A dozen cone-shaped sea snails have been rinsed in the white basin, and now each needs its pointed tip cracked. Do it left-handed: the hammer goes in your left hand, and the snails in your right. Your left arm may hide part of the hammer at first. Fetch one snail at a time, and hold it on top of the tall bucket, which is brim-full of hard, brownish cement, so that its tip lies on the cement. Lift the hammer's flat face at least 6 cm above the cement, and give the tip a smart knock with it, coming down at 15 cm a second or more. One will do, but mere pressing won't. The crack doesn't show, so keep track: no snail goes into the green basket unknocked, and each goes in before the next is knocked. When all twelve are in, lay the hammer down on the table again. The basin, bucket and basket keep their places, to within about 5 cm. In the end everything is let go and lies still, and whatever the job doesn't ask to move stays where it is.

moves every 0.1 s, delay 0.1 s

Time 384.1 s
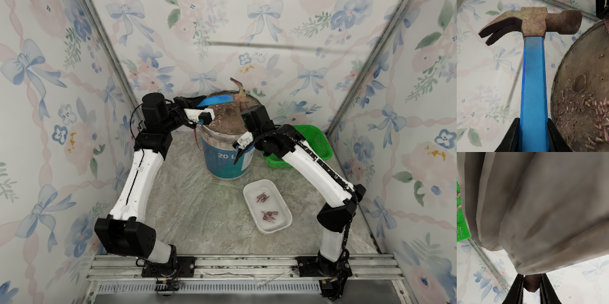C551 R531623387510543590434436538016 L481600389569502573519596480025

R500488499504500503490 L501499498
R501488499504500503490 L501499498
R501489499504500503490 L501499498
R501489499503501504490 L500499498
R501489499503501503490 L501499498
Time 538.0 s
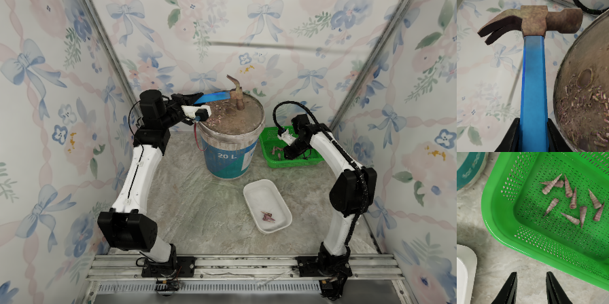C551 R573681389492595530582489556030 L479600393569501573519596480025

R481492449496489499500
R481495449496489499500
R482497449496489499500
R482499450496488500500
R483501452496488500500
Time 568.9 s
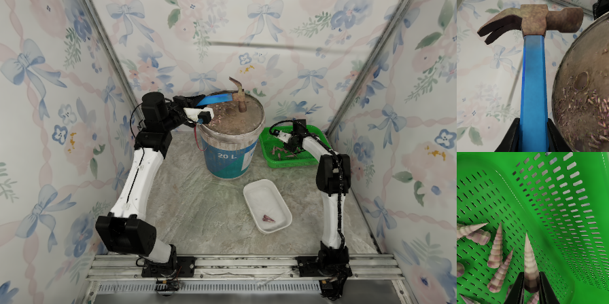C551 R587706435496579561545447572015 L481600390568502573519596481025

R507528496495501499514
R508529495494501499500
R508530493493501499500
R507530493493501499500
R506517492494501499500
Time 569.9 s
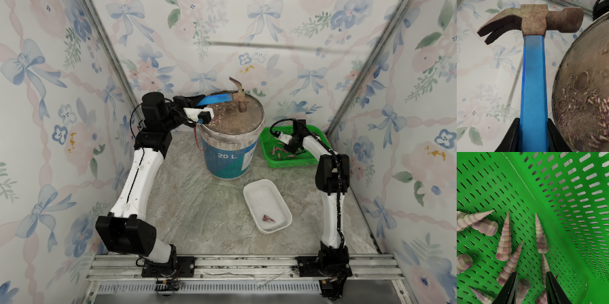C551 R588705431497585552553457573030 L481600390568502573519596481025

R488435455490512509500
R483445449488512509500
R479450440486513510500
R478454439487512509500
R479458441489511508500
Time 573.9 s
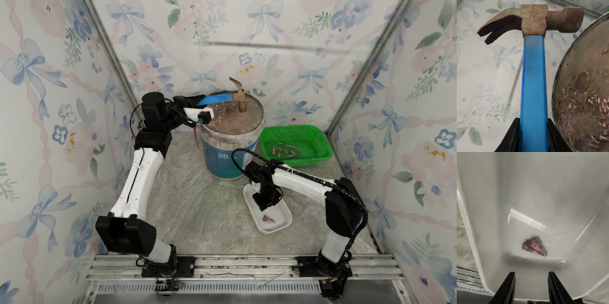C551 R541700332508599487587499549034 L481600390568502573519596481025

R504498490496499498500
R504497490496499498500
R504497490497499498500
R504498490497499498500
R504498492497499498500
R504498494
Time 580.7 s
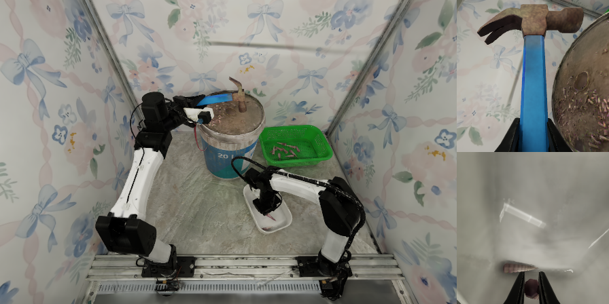C551 R543707329510598484587499549014 L481600390568502573519596481025

R504468514504509503490
R507462518508513505490
R507467513508513504490
R507466513509514505490
R507465515509516505490
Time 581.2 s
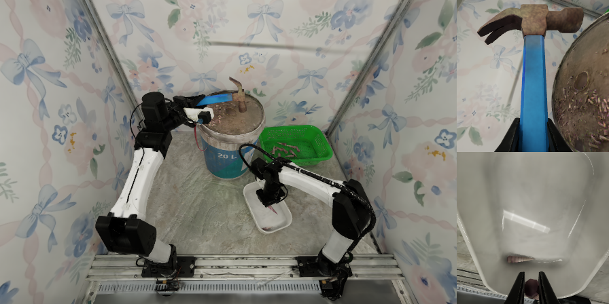C551 R544695336502600492593502536014 L481600390568502573519596481025

R506471514508514504490
R507466517510515505490
R507464517511516506490
R506467516510514505490
R506463517511515507490
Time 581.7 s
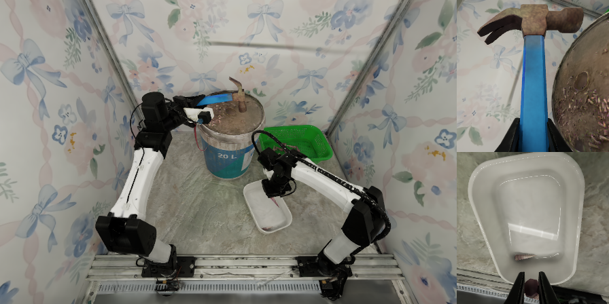C551 R546682341493600503598506518014 L481600390568502573519596481025

R505461518511515507490
R505465516510514506490
R504462517511514507490
R503461517512515508490
R503463517511514507490
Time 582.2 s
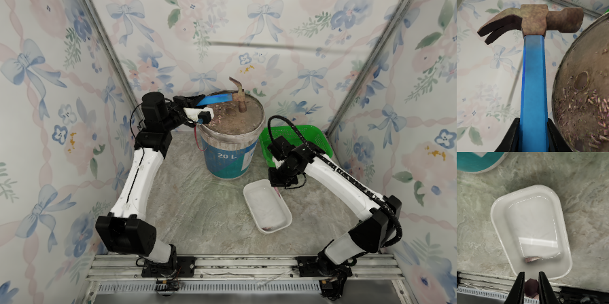C551 R548669345487598515599513504014 L481600390568502573519596481025

R502460519512515508490
R501458520512515509490
R501461519511514509490
R501459520512514510490
R500458521512514510490
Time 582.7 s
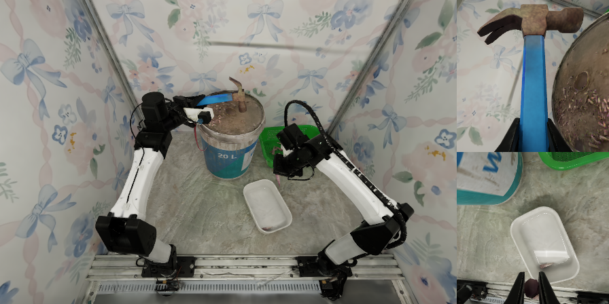C551 R548653352480593531596525488014 L481600390568502573519596481025

R499459522512514510490
R496459525512514511490 L499500501
R494462528511514511490 L498500502
R493467529510513510490 L497501503
R491469533510513511490 L496502505
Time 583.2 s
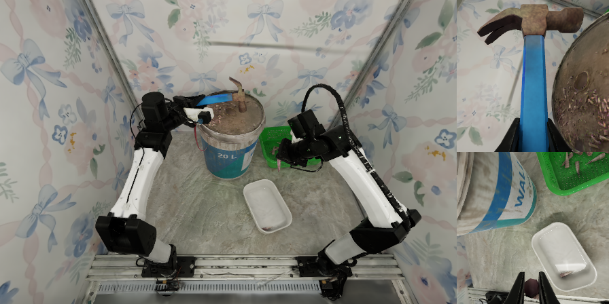C551 R547637357473585546589540479014 L480600390568502574519596481025

R490469535510513511490 L495502507500499500490
R489469536510512512490 L496503507
R486469540511512513490 L498503507
R484471542511512514490 L498503507
R482472544511512514490 L498503507
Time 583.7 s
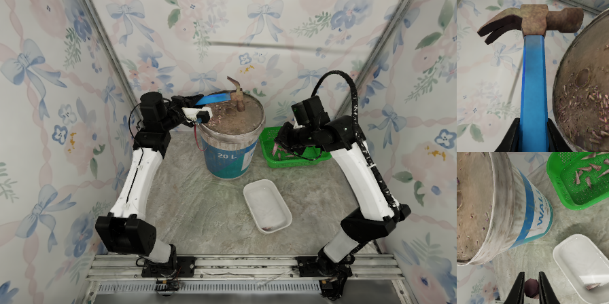C551 R544624367468575558578556471014 L479600391567502574519596481025

R479474548512512515490 L499503507
R478476551513512516490 L500503507
R477481554514511517490 L501503506
R475484557515511518490 L500502506
R474493557515510518490 L500502505
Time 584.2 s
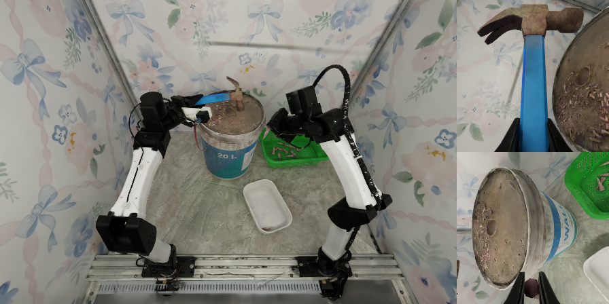C551 R537618381465563569563571468014 L479601392567502575519596481025

R475502555514509516490 L500499502
R477506550512508514490 L501497499
R481496543514507514490 L501495498
R483491538514505512490 L501495498
R483499537512504510490 L500495498
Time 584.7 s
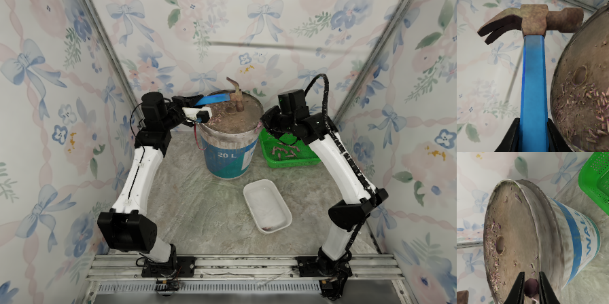C551 R534622390464556574553578467014 L478602393567502574519596480025

R483506534510503507490 L500496498
R484514531508503505490 L500497499
R485519529506502503490
R485523527504502501490
R485525526
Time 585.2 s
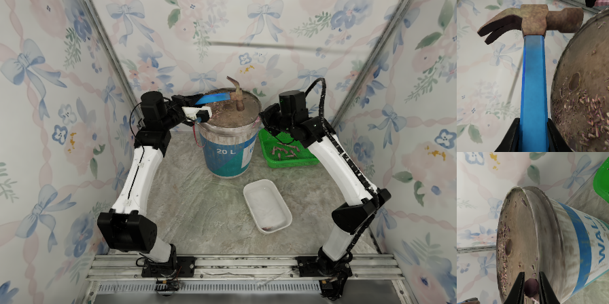C551 R532620394462547580546584473014 L479601393567501574519596481025

R486529524
R485532523
R485530521
R485528519
R485528517
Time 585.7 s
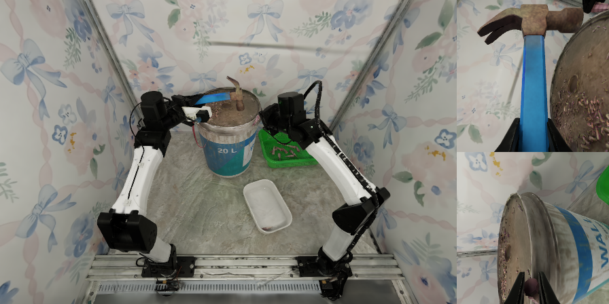C551 R533621396465545582545585473014 L479601393567501574519596481025

R482527515498497500490
R481526515498497500490
R481525515499497500490
R481526515498497500490
R482525513498497500490
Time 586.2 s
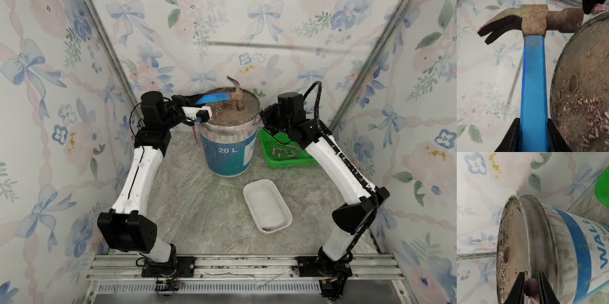C551 R533623398466545583545585473014 L479601393567501574519596481025

R484519509498496500490
R500500500500500500490
R500500500
hold
hold
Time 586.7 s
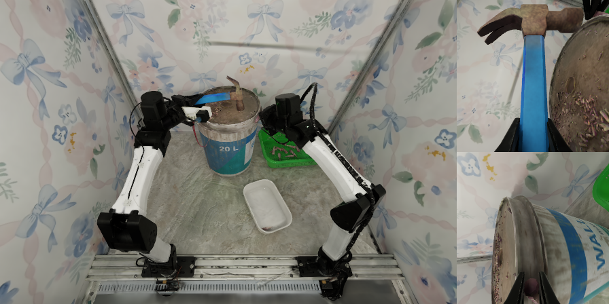C551 R534624400468545583545584471014 L479601393567501574519596481025

hold
R497500500
R497500500
R498501498
R499502496
R500502494
R499501494
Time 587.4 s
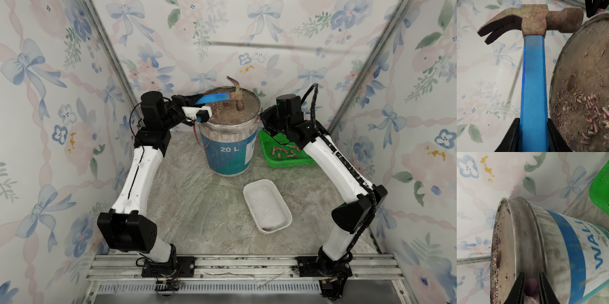C551 R535625399469546583545584470014 L479601393567502574519596481025

R497500494
R495499493501497502490
R493498493502497502490
R492497492502496502490
R492497492502496502490
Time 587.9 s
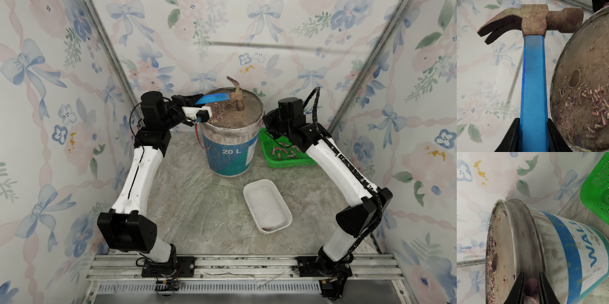C551 R538628397472548583546583468014 L479601393567502574519596481025

R491496492503496503490
R490495492503495503490
R489494491503495504490
R488493491503494504490
R487492491504494504490
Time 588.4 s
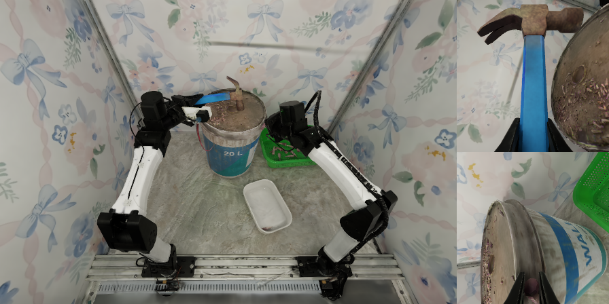C551 R541630395474549583547582466014 L479601393567502574519596481025

R487492490504493504490
R487492489503493504490
R487493487503493504490
R488494485502493503490
R489495483501493503490
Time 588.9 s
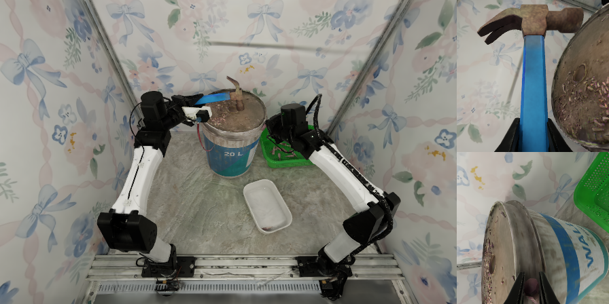C551 R541630395474546585545583468014 L479601393567502574519596481025

R490496482500493502490
R491496480500493501490
R494494481501494501490
R501485484503496502490
R507476485506498503490
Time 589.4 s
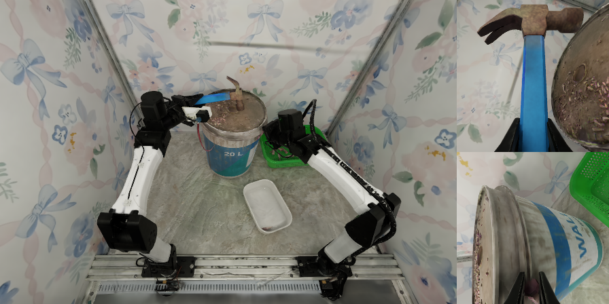C551 R538637391469551580547582466014 L479601393567502574519596481025

R513470486507499503490
R518467486508500503490
R520464489509501503490
R521466491508501502490
R521468493508501501490
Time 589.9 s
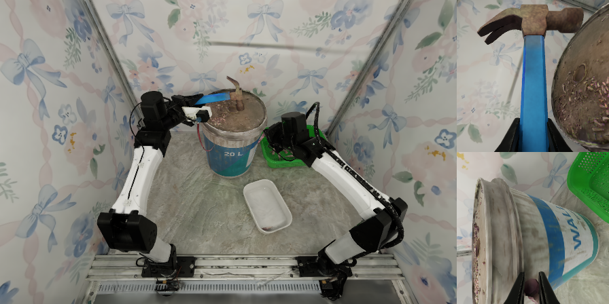C551 R539637388466551579546582467014 L479601393567502574519596481025

R518471493507501501490
R519470492507501500490
R520468491507501500490
R518468492508501500490
R514468493508501501490
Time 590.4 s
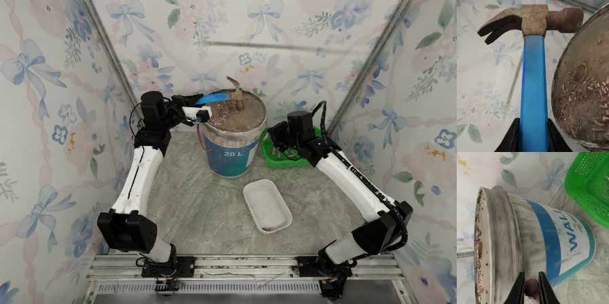C551 R544636387466552579546582466014 L479601393567502574519596481025

R511469493508500501490
R510470494508500501490
R510470494508501501490
R510470494508501501490
R509472495508501501490
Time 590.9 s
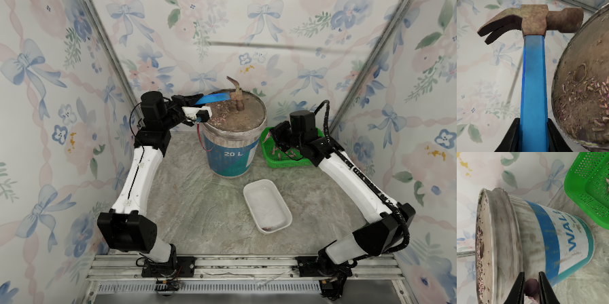C551 R544634387466551579546583467014 L479601393567502574519596481025

R507478497506501500490
R503487501504501500490
R501495503
R500500503
R500501503
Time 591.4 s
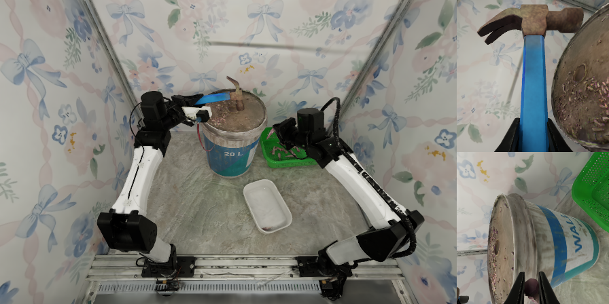C551 R546627385466546582545585472014 L479601393567502574519596481025

R500501502
R499501502
R499501502
R499501502
R499501502
R499501502
R499501502
R499502501
hold
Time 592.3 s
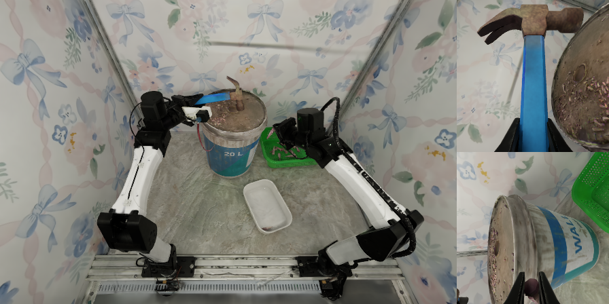C551 R547627385466545582545585472014 L479601393567502574519596481025

hold
hold
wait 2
R499493500
R499485501
R496472504499501502490
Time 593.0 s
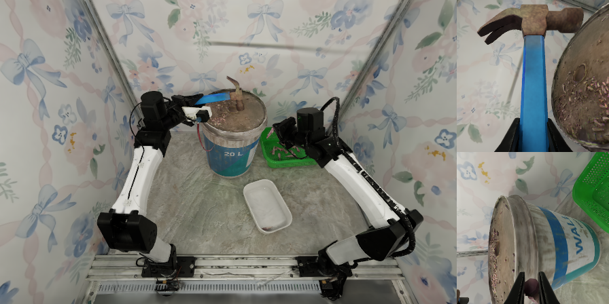C551 R546626386466545583545585473014 L479601393567502574519596481025

R494465505498502503490
R495474503496502503490
R489485508494502503490 L501499502
R483493512492501503490 L503500504
R481499513492501503490 L503500504
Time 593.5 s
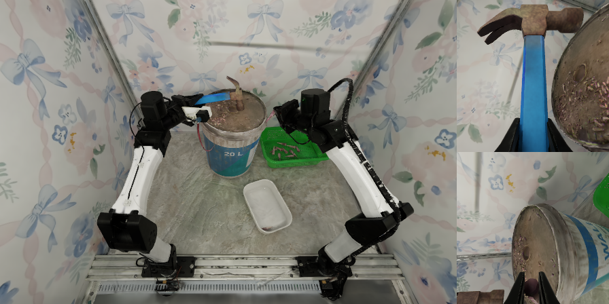C551 R543608392465538586538589476014 L478600393567501574519596481025

R480509514492501503490 L505503507
R480516514491501503490 L505506511
R478518518493501503490 L506507512
R476522521494501504490 L506508513
R479530517494501503490 L503510512
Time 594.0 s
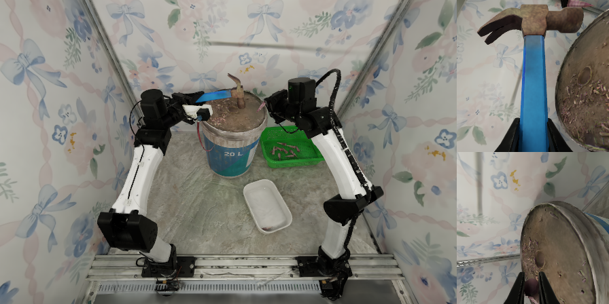C551 R535609402464539585534590473014 L480598393568500574519597483025

R482530514495502504490 L502510510
R486521509497501504490 L502509509
R489518507499501503490 L502509508
R491515505 L502509508
R492517503 L501508507
